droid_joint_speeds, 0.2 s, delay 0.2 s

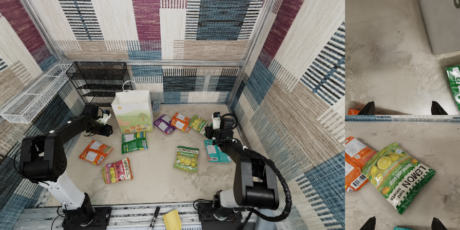R joints -8 81 41 3 -11 -6, 399 -332 126, 80 7 -60, 6 -100 -4, 59. L joints 3 102 72 -34 5 17, 425 313 90, 43 -6 -90, -24 -97 -5, 60. Camera -109 -69 807, 68 -3 -73, -4 -100 1

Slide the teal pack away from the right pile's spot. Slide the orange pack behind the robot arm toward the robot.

[-0.04, 0.76, 1.17, -1.30, 0.18, -0.12, 0.37, -0.01, 0.69, 1.08, -1.06, -0.17, 0.15, 0.35]
